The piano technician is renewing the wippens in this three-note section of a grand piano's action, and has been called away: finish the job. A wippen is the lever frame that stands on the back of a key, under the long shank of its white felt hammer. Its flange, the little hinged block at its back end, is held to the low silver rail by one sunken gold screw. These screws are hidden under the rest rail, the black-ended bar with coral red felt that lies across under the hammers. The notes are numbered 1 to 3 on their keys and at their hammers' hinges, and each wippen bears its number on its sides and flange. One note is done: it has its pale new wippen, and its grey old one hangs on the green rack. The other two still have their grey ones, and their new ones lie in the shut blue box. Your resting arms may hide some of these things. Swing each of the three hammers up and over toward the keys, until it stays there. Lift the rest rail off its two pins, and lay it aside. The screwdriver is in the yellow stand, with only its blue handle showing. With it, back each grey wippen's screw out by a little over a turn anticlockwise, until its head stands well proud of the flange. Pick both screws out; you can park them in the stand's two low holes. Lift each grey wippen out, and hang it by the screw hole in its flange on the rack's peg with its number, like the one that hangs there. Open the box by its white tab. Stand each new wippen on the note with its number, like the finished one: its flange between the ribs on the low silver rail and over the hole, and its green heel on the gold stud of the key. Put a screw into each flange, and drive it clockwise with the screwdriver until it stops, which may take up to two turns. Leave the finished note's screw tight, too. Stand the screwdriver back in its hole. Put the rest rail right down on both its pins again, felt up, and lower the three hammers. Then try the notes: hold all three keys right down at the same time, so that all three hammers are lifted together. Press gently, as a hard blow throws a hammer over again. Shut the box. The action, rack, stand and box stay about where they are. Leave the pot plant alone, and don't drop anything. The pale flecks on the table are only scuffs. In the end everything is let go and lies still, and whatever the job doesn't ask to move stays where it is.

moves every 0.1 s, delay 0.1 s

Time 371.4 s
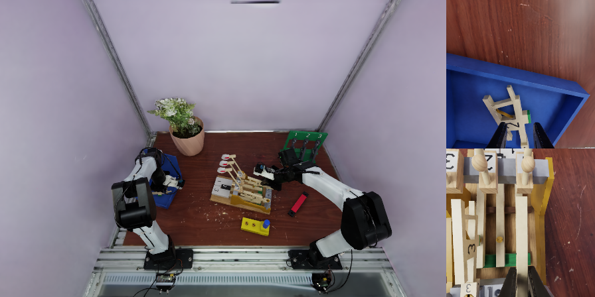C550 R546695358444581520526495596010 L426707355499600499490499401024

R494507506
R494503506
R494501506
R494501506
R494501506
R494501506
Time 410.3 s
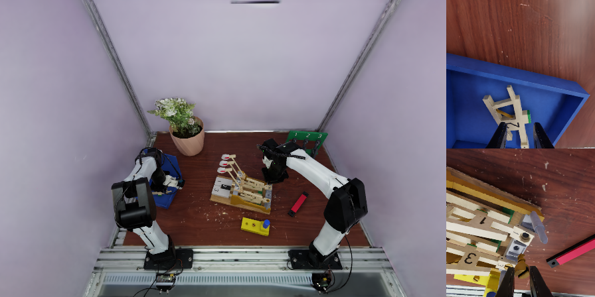C550 R555691354500600504599499516014 L426706355499600499490499401024

R501512506499503499490
R501511507499503498490
R500512506498503498490
R500513506498503498490
R500512506498503498490
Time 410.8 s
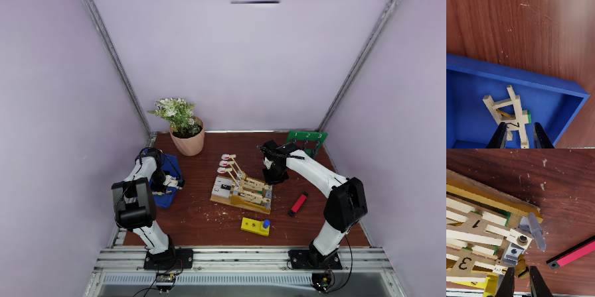C550 R556692355500600503599499515014 L426706355499600499490499401024

R500510506499503499490
R500508506499503499490
R500508506
R500508505
R500507505
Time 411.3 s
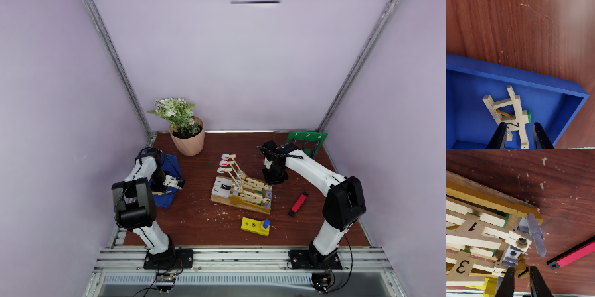C550 R556694355501600502599499514014 L426706355499600499490499401024

R499503504
R500500503
R500499502
hold
hold
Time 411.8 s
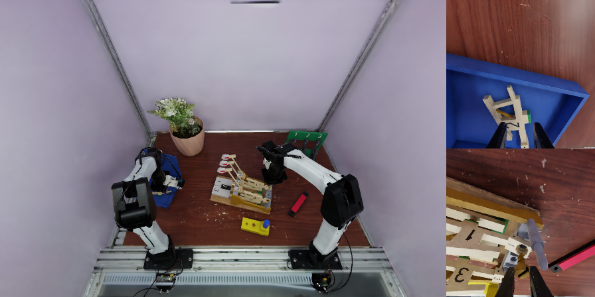C550 R556695356502600502599498512014 L426706355499600499490499401024

R500500501
R501502501500500499490
R501503501
R501504500498500499490
R501505500
R501505500
R501504499498500499490
R500504499
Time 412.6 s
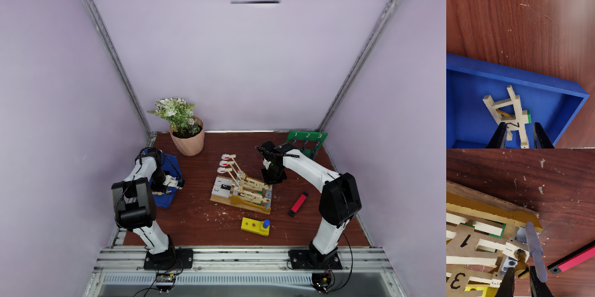C550 R557697357503600501599497512014 L426706355499600499490499401024

R500504498
R500502498
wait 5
R500501498
R501501498
R501502497499499500490
R500503497
R499504496498499499490
R499504496
R500504497
R500504497
R500504497
R500503497
R500503497
R500503497
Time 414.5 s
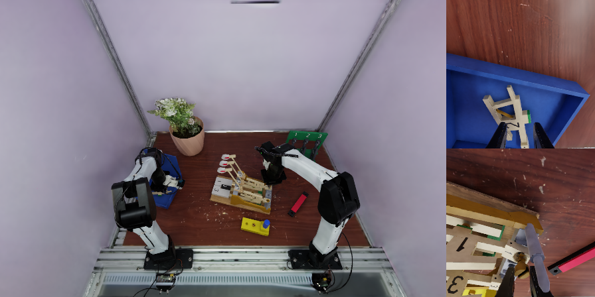C550 R557698357503600499599497512014 L426706355499600499490499401024

R500502498
R500502498
R500501498
R500500498
R500500498
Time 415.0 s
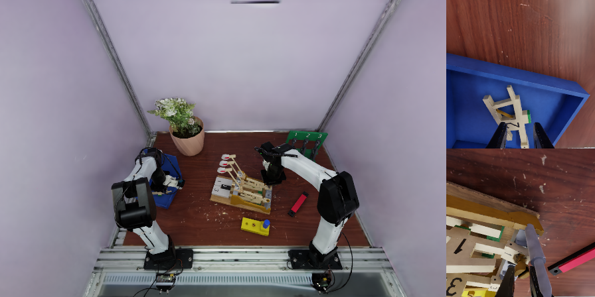C550 R557699356504600499599496512014 L426706355499600499490499401024

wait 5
R500501500
R500502500499500500490
R500503500
R500504501
R499505501498500500490
R499505501
R499505502
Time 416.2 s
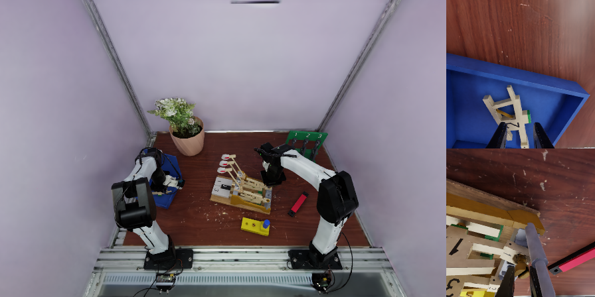C550 R557700356505600497599496512014 L426706355499600499490499401024

R499503502499500500490
R499501502
R499501502
R499500502
R499500502
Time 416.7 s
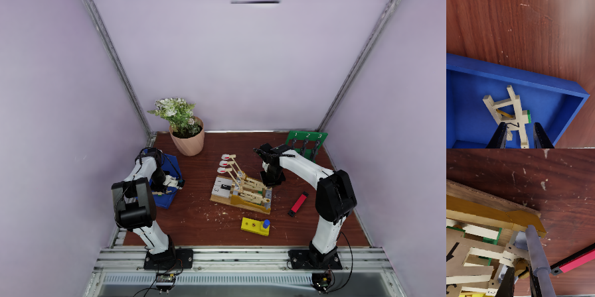C550 R557701356506600495599495512014 L426706355499600499490499401024

R498500502
R499500502
R499500502
R499499502
R499498502
R499498501
R499498501
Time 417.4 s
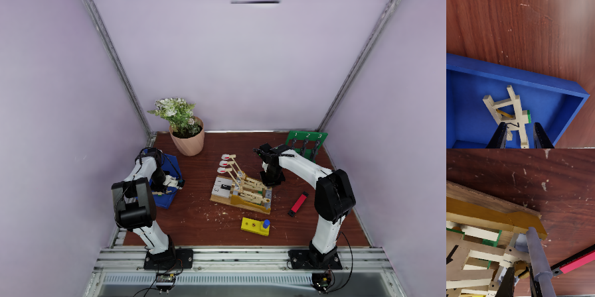C550 R557702356506600495599495512014 L426706355499600499490499401024

R499498501
R500498501
R499498501501503500490
R499499501501507500490
R499500502501511500490
R499501502501514500490
R499502501501514499490
R499503501500513499490
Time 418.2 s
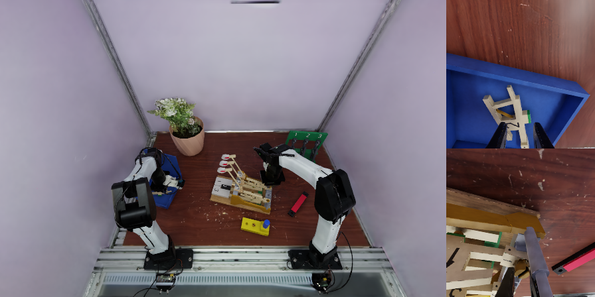C550 R557702356506600495600495504014 L426706355499600499490499401024

R499504501500511499490
R499505500499508499490
R499504500499506499490
R499503500500504500490
R499502501
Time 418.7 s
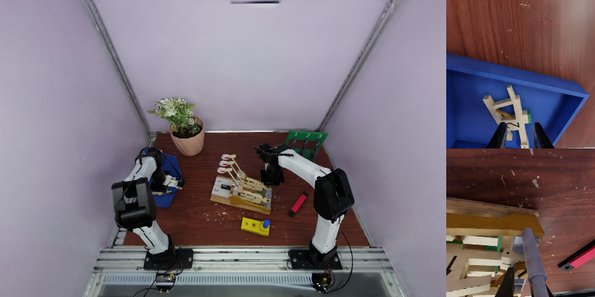C550 R556702356506600494600494494014 L426706355499600499490499401024

R499502501
R499502501
R499502501
R500502501
R500502501
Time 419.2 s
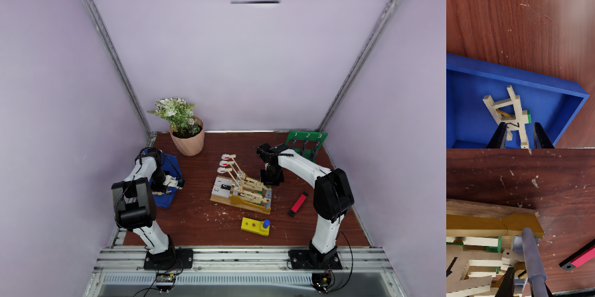C550 R556702356506600494599494492014 L426706355499600499490499401024

R500502501
R500502500
R500502500
R500502500
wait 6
R501501500500503499490
R501502500500506499490
R501502500500507499490
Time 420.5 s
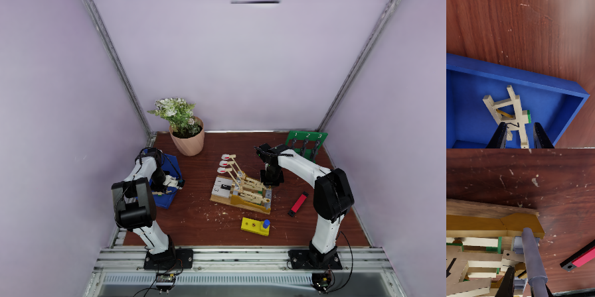C550 R556703356505600494599494491014 L426706355499600499490499401024

R502503501499508499490
R502502501499506499490
R502502501499505499490
R501502500499503499490
R501502501
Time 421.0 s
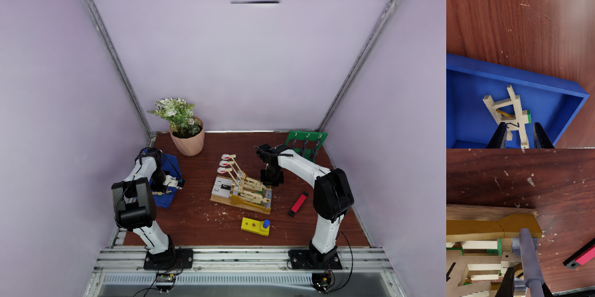C550 R556703356506600494599493485014 L426706355499600499490499401024

R501502501
R501502501
R501502501
R501502501
hold
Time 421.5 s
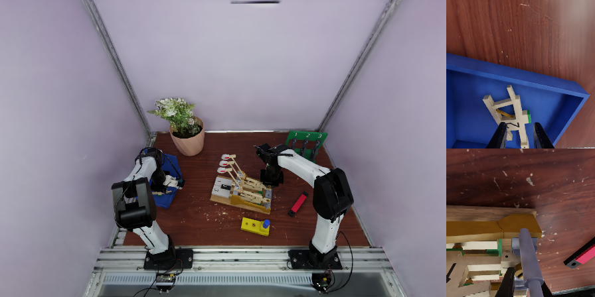C550 R556703356506600493598493483014 L426706355499600499490499401024

hold
hold
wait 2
R500501500500499500508
hold
R500501500500499500514
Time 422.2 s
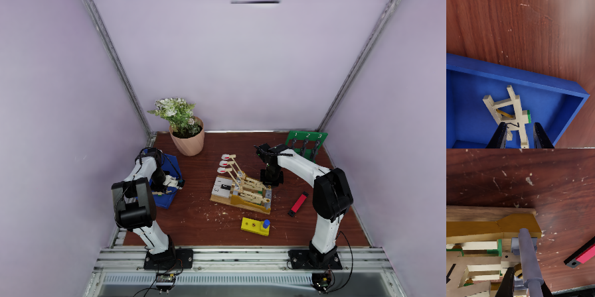C550 R556703356506600493598493483014 L426706355499600499490499401024

R501501500
R501500499500499500496
R500500499500500500488
R501500499500500500493
R501501499
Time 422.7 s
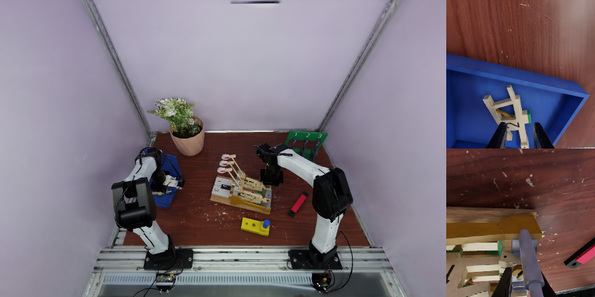C550 R556703356506600493598493483018 L426706355499600499490499401024

R501500499
R501500498
R501500498500500500509
hold
R501500498500500500514
R501500498
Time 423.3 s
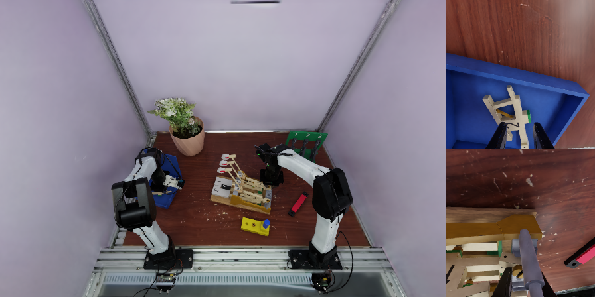C550 R557703356506600493598493483021 L426706355499600499490499401024

hold
R498500499500500502492
R499499500501500502492
R499499499501500501495
R501497499
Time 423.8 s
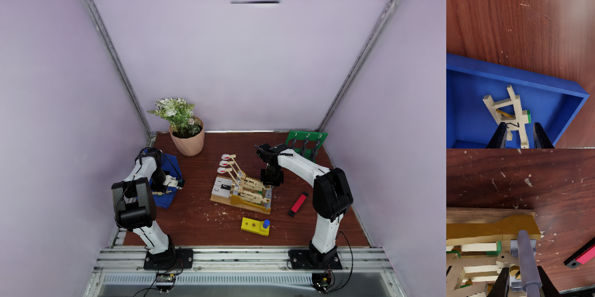C550 R557703356506600493598493482024 L426706355499600499490499401024

R501495499502500500500
R502491499503500501500
R501488499504500502500
R502484499505500502500
R501479500506500503500
R500475500507500503500
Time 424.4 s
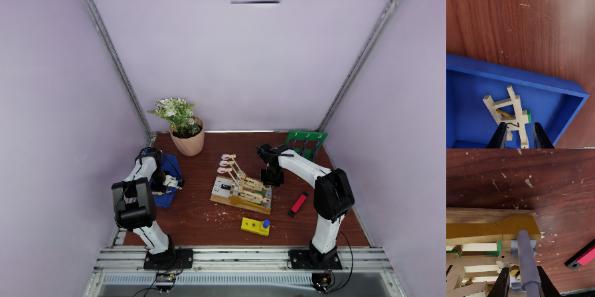C550 R557703356505600495598494482024 L426706355499600499490499401024

R500471500508500504500
R500472499507500503500
R501476499506500502500
R501480499504500502500
R502482499504500501500
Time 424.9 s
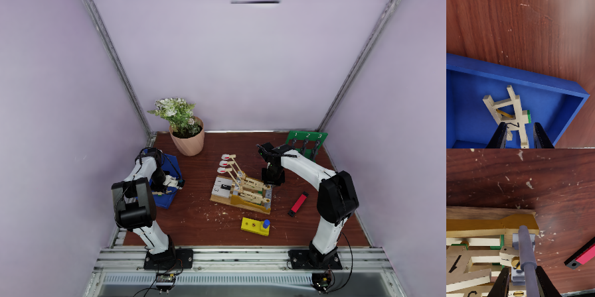C550 R557700357503600498598497482024 L426706355499600499490499401024

R502482499503500501500
R501482498503500501500
R502484499503500501500
R501487499
R500492500
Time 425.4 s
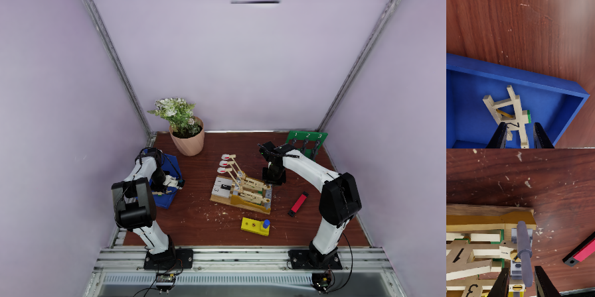C550 R557697356502600501598498482024 L426706355499600499490499401024

R499497501
hold
hold
hold
hold
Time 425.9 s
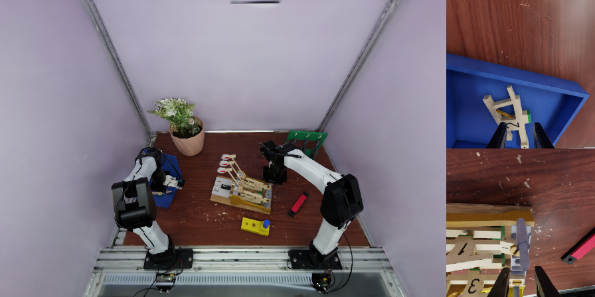C550 R557696356502600502598498482024 L426706355499600499490499401024

L500500516505490498500
L501499532510479496500
L500499540512470494500
L500499542511464493500
L500500530508473494500
L501500519505482496500
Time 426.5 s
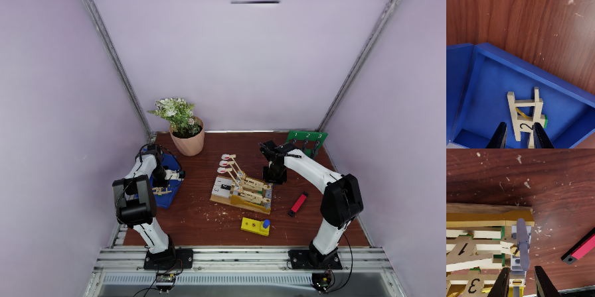C550 R557696356502600502598498482024 L425706364502600507514507401024

L501500511503490497500
L501500509502494498500
L501500508502497498500
L501500508502498498500
L500501506
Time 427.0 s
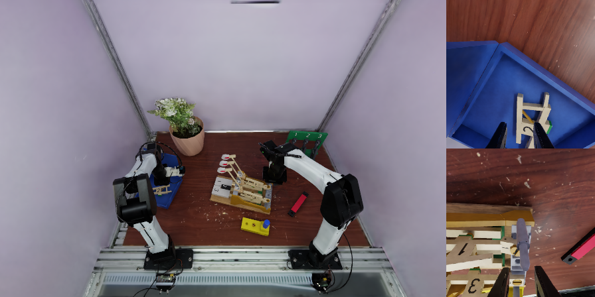C550 R557696356502600502598498482024 L426706366503599510526509404024

L500500504
L500500503
hold
hold
hold
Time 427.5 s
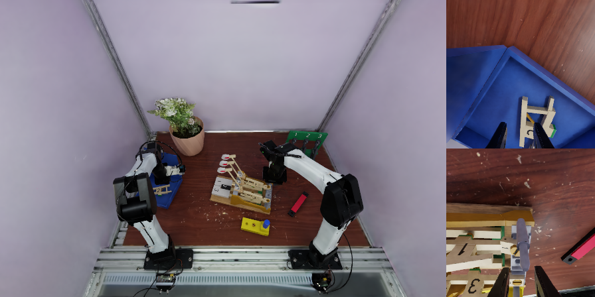C550 R557696356502600502598498482024 L426706368504599511526510404024

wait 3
L498505501501500501500
L497510502502500501500
L496515500
L497519496
L499523497
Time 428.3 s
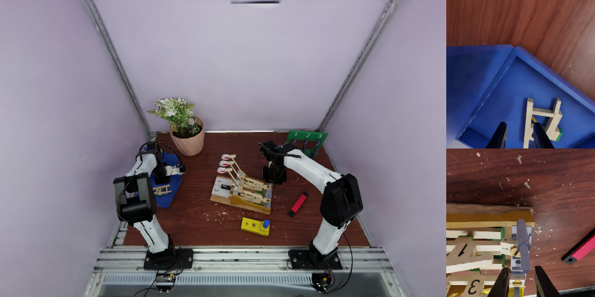C550 R557696356502600502598498482024 L425708369503599514527513405024

L501525499500501501500
L503527497499501500500
L504528494497501500500
L504520495
L503512496
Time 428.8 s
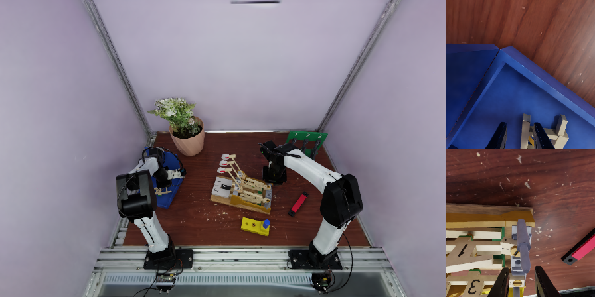C550 R557696356502600502598498482024 L425716369504599512527511404024

L502506496
L502504495
L503504494
L503504494
L502503495
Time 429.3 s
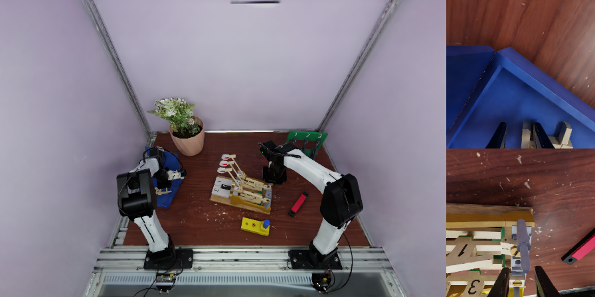C550 R557696356502600502598498482024 L425718368504599512527511404024

L501501497
L501500498
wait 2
L501500499500500500491
L501500499500500500491
L500499500501500500486
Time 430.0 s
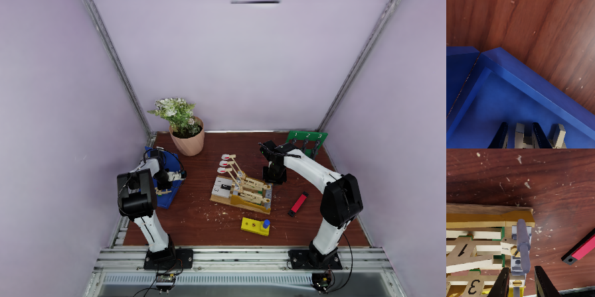C550 R557696356502600502598498482024 L425719367504599510527509404019

L500499502501500500488
L499499503502500500491
L499499503502500500493
L500499503502500500495
L500499503501500500495
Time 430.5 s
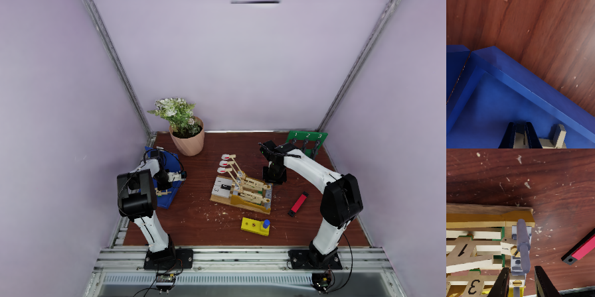C550 R557696356502600502598498482024 L426719366503599510527508404008

L502489497498500499493
L503478490495500498493
L501459497499500499493
L500442505503500500494
L499450506503500500493
L501468500
L503489491496500499494
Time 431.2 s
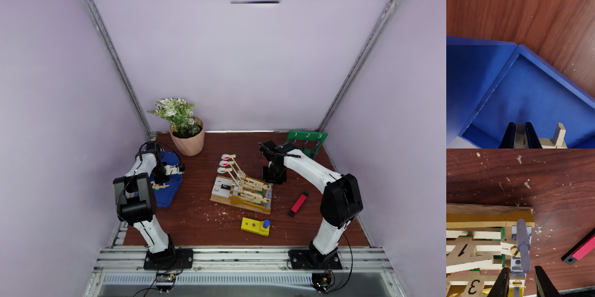C550 R557696356502600502598498482024 L425705370502599515527514405007

L503497488495500499494
L503497492496500499494
L502496493497500499494
L501496495
L501496498
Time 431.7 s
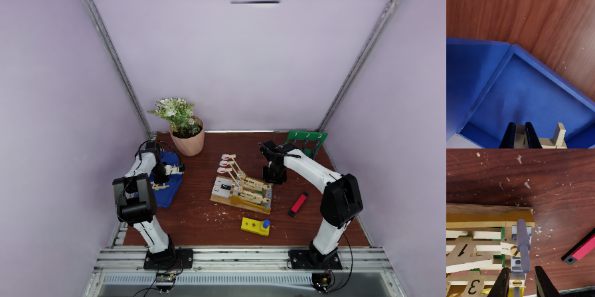C550 R557696356502600502598498482024 L425705368503599512527510404007

L500495501
L499496502
L499497502
L500498502
L499498502
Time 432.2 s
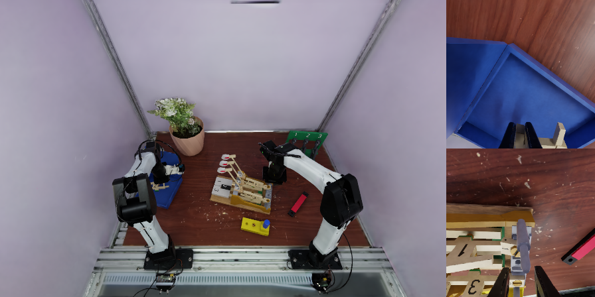C550 R557696356502600502598498482024 L426704367503599511527509404007

L500498502
L499498501
hold
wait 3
R499489479502483494500 L520492479493484490494
R497479459504465488500 L540483457486469479494
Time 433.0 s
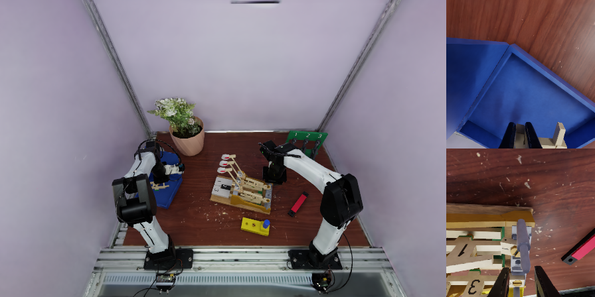C550 R557696356503600502598498483024 L426703367504599511528510405007

R493472448506454485500 L548479448482459476494
R493467448506450485500 L549481445479455476494
R494469457507450484500 L547487448473452478494
R495475462506449482500 L545490449469450479494
R493479465506449480500 L544491453466450481494
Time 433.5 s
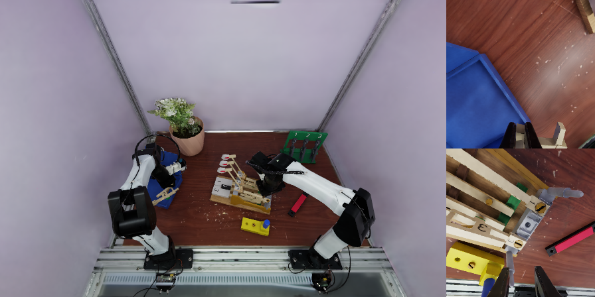C550 R549686340511598516591484537024 L440694354525597504568486428007

R492479469506450480500 L542490455465451483494
R489478474507450480500 L540490458463452485494
R485475478508450480500 L540491459460452487494
R479473482510450481505 L540491461458453489494
R475474484511450481505 L540491463456454490494
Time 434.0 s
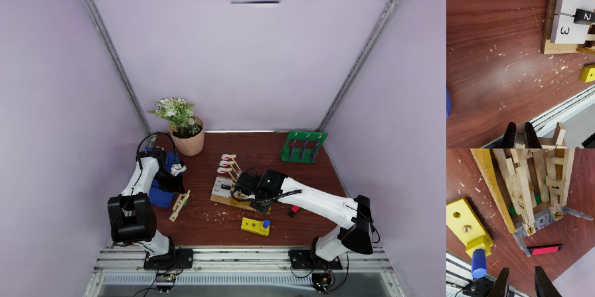C550 R539679328516593533545463582024 L454688342544589490588455485007

R471478486511451479508 L538491466455456493494
R468482488511452478506 L538492468453457494494
R462484490513452476500 L538493470451459496494
R457484490514451476500 L538493471450460498494
R452484490515452476500 L539494473448461500494
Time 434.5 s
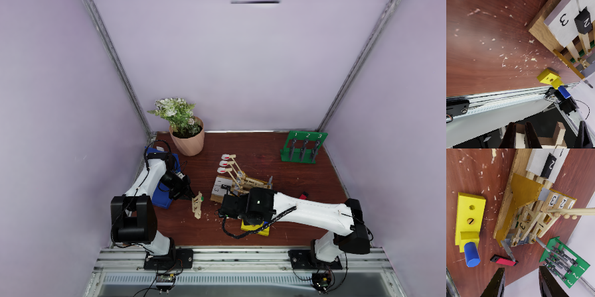C550 R523672320508585553481449584033 L468685333560577477575456550007

R448485491515453477500 L540495474446462501494
R445489490514455477500 L541497476445464503494
R442493489514456476500 L542498479445466504494
R460496493510469482500 L541503479443468509494
R479497498507481488500 L540508478440469514494
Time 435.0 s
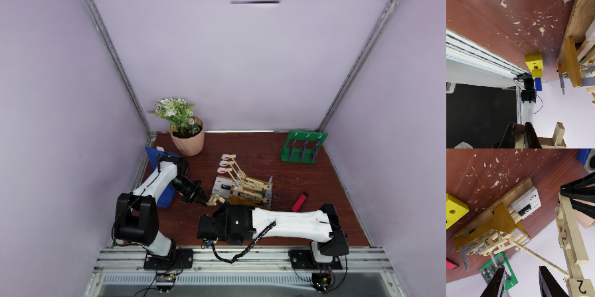C550 R501669314494575565428452550033 L484682325570562465546497589007

R496496502504491494500 L527509484453477512494
R500494503503495497500 L514507490468484509494
R501495503503497498500 L505506495480490506494
R501495502502498499500 L501506495486494504494
R501496502 L500507495489497503494
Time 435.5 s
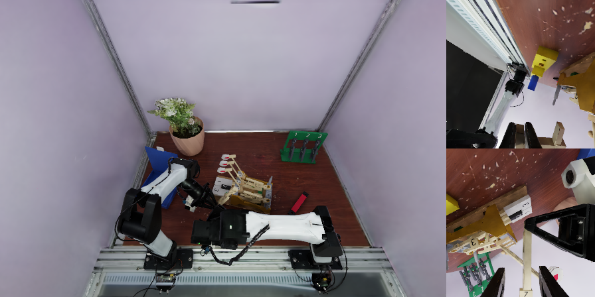C550 R498669314493574567419457539033 L492683321573554459526534590007

R501497501 L499507494490498502494
R501497501 L499506494492499502494
R501497500 L499504495495499501494
R502498500 L499500497
R502498500 L499499498
